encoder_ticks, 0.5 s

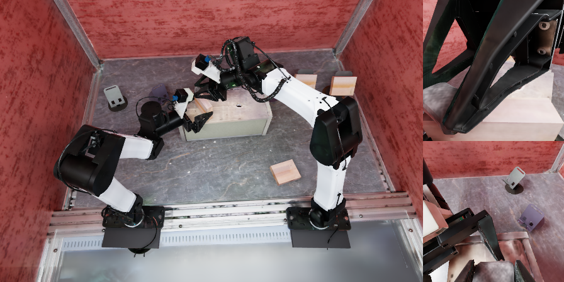R joints 35 114 98 -26 -45 -32, 363 91 231, 4 88 -48, 100 -4 2, 35. L joints -19 91 27 60 35 2, 339 80 180, 57 -82 -6, -82 -57 0, 86. Camera -138 35 845, 46 2 -89, 1 -100 -1
2448,3340,3168,1758,1536,1686,35,1831,3080,2350,2735,2450,2075,86

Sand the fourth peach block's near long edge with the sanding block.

2447,3259,3071,1759,1544,1682,31,1831,3080,2350,2735,2450,2075,45
